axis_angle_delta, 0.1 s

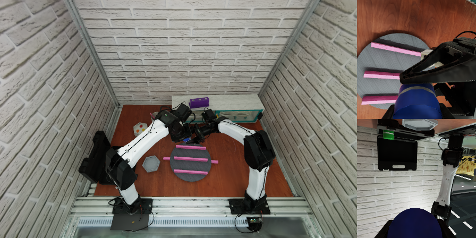R 301 22 186, -35 92 -17, -92 -37 -9, 44. L 292 30 216, 23 -33 -91, 19 -91 38, 45. Camera -117 65 879, 63 0 -78, 0 -100 0

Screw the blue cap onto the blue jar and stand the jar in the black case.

right position: -0.1 0.2 0.0; rotation: 0.47 -0.77 0.43 1.0; gripper: 3.9
left position: -0.2 0.2 -0.4; rotation: -0.23 0.35 0.91 26.9; gripper: 3.3
